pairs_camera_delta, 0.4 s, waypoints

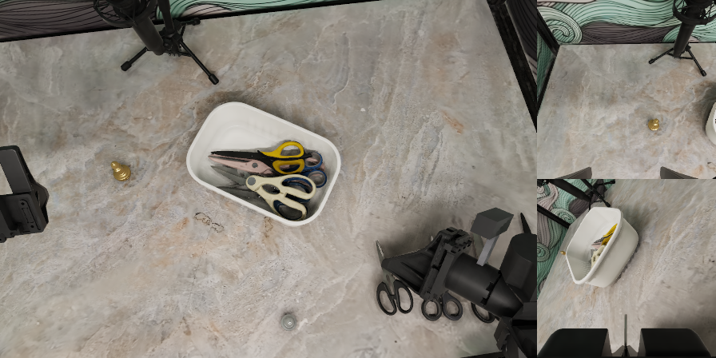R 191 137 681, -71 -38 60, 66 -4 75, 2. L -320 27 541, -11 -47 87, 99 -12 6, 74. Camera 735, 0 -33 -94

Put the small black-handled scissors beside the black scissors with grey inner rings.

R: position x=+6 y=+11 z=+20 rotation rx=-1.0 ry=+4.9 rz=+5.4 grip=+17 | L: position x=+0 y=+0 z=+1 rotation rx=-0.2 ry=+0.0 rz=+0.0
